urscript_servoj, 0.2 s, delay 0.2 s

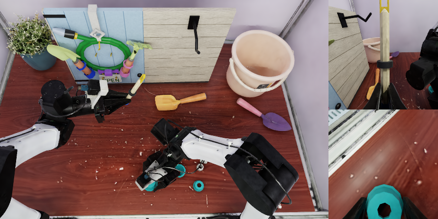R joints 44 106 54 -33 -40 -84, 143 -13 17, -42 49 -76, 76 65 -1, 52. L joints -15 97 43 54 65 6, 342 62 221, 19 -98 -1, -98 -19 -9, 11. Camera -7 -7 861, 44 -6 -90, -2 -100 5
servoj([0.7728, 1.8545, 0.9439, -0.5684, -0.7026, -1.4680]) # right
rq_move(105) # right
servoj([-0.2576, 1.6884, 0.7437, 0.9367, 1.1338, 0.1129]) # left
rq_move(223) # left

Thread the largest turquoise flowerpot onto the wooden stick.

servoj([0.7729, 1.8566, 0.9518, -0.5742, -0.7026, -1.4680]) # right
rq_move(224) # right
servoj([-0.2576, 1.6884, 0.7437, 0.9358, 1.1338, 0.1129]) # left
rq_move(255) # left
